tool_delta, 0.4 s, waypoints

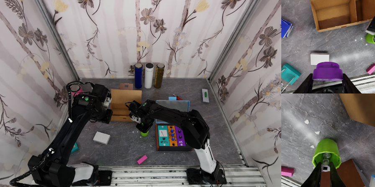R 39 822 369, 1 100 -2, 61 1 79, 17. L -182 671 364, 6 97 24, 97 0 -24, 51. Camera 882, 1 78 62, 100 -1 0

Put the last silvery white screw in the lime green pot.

R501501502500500499486 L500500500500500500489
